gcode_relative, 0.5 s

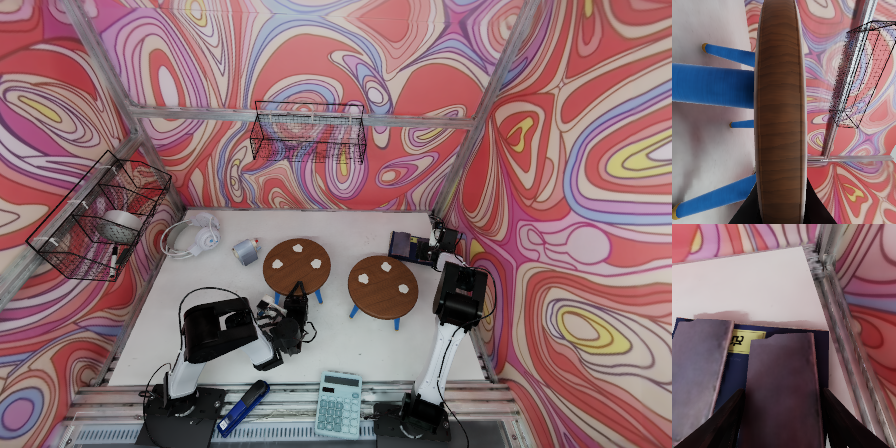R 573 -426 36, 71 0 -70, -5 -100 -5, 68. L 313 38 125, 100 3 0, 0 0 100, 20. Camera -117 -80 915, 67 2 -74, 7 -100 4

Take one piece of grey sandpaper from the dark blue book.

T1 G91 G1 X-1.7 Y9.7 Z12.7 A-0.4 B-0.3 C1.6 S57.1
T2 G91 G1 X0.0 Y0.0 Z0.0 A0.0 B0.0 C0.0 S0.0
